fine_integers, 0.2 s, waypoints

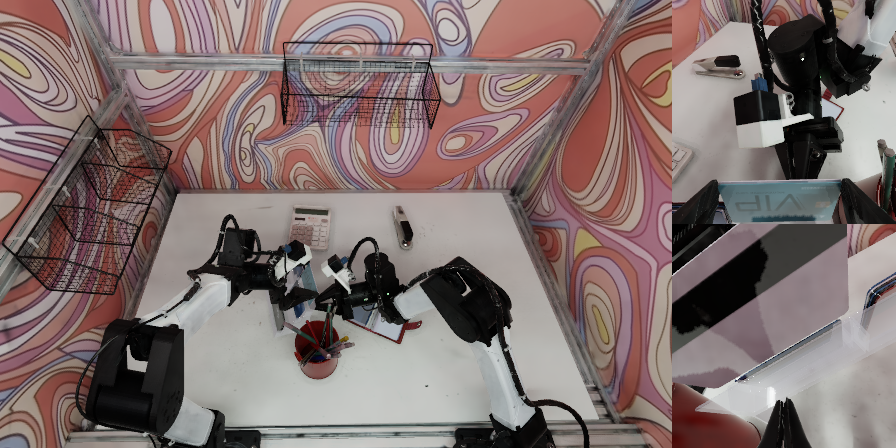R 300 98 69, -16 98 -15, 86 6 -51, 0. L 321 109 159, 23 -86 -46, -97 -26 -1, 85. Camera -115 59 891, 63 -2 -77, -1 -100 1
30011,9841,6853,-14621,-9927,-6365,0,32050,10911,15940,17864,-13750,10890,8506

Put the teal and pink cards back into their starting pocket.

30016,9856,6880,-14612,-9936,-6376,0,32051,10993,15552,17910,-13744,10844,8080
